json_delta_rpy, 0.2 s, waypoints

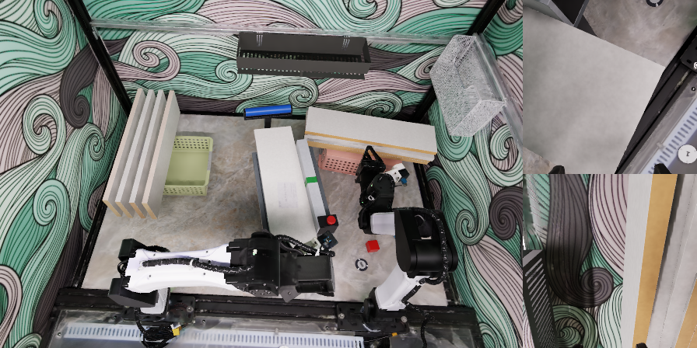R 464 -302 186, 100 -7 -1, -1 0 -100, 29. L 62 -50 303, 34 -30 -89, -80 -58 -11, 50. Camera -122 28 1000, 51 0 -86, 4 -100 2

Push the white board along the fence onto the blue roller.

{"right": {"position": {"x": 0.1, "y": 0.0, "z": -0.4}, "rotation": {"roll": 0.2, "pitch": -0.2, "yaw": 0.0}, "grip": 0.32}, "left": {"rotation": {"roll": -0.2, "pitch": 0.1, "yaw": 0.1}, "grip": 0.54}}
